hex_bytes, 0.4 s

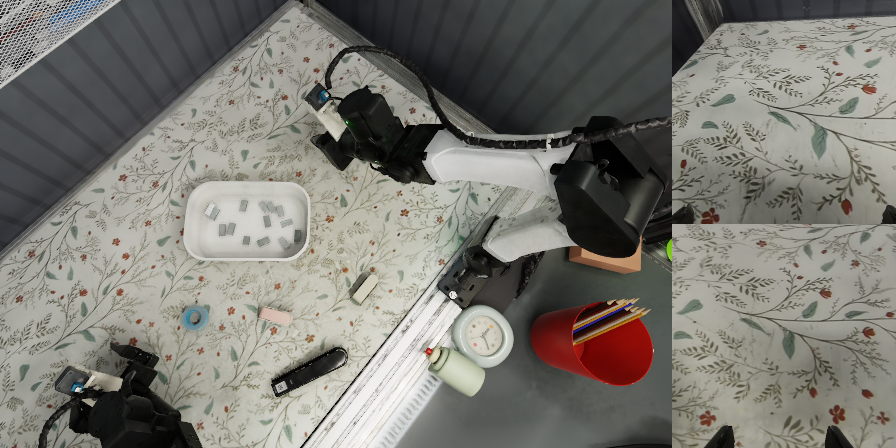R -22 647 373, -59 62 52, 63 -5 78, 42. L -421 697 -78, -84 39 37, 45 16 88, 96. Camera 760, 0 96 27, 100 0 0

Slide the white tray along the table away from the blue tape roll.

8F05EE85599F5AB64294F800800800800800800000
